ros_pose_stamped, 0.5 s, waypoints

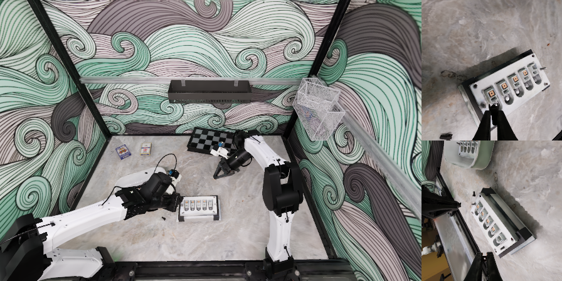R 323 -97 170, -26 71 -66, 46 -50 -73, 6. L 237 57 126, 41 -47 -79, -42 -86 29, 8. Camera -123 -65 854, 69 -1 -72, 0 -100 1
right_pose: {position: {x: 0.3226, y: -0.0966, z: 0.1704}, orientation: {x: -0.867, y: -0.276, z: 0.016, w: 0.415}}
right_gripper: {position: 0.0058}
left_pose: {position: {x: 0.2374, y: 0.0575, z: 0.1262}, orientation: {x: 0.930, y: -0.167, z: 0.257, w: 0.204}}
left_gripper: {position: 0.0080}

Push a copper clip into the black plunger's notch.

right_pose: {position: {x: 0.3379, y: -0.0407, z: 0.1707}, orientation: {x: -0.856, y: -0.090, z: 0.143, w: 0.489}}
right_gripper: {position: 0.0000}
left_pose: {position: {x: 0.2819, y: 0.0176, z: 0.1588}, orientation: {x: 0.831, y: -0.361, z: 0.282, w: 0.316}}
left_gripper: {position: 0.0000}
